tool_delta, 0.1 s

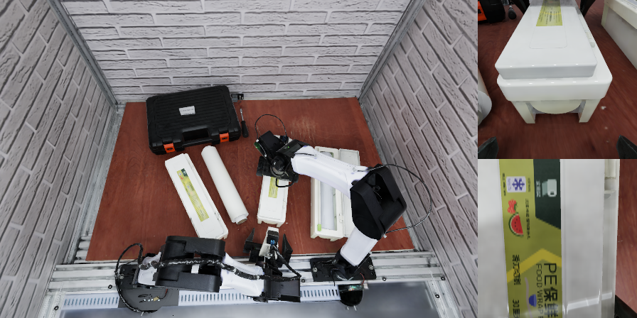R 147 803 425, 7 94 33, 98 0 -20, 96. L 109 836 207, 17 35 92, 98 1 -19, 97. Camera 878, 1 86 51, 100 -1 0

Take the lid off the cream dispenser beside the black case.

R487502497500469496501 L500500500500500500501
